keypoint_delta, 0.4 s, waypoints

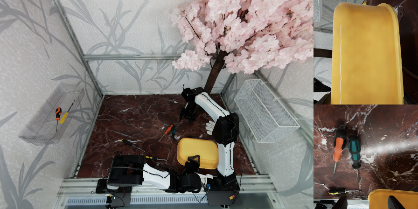R 183 742 470, -22 96 -19, 94 16 -29, 49. L 226 773 217, 64 36 68, -3 89 -45, 76. Camera 886, 0 77 64, 100 0 0

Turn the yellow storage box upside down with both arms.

R503498495506503490514495485 L497514502490493511494519497
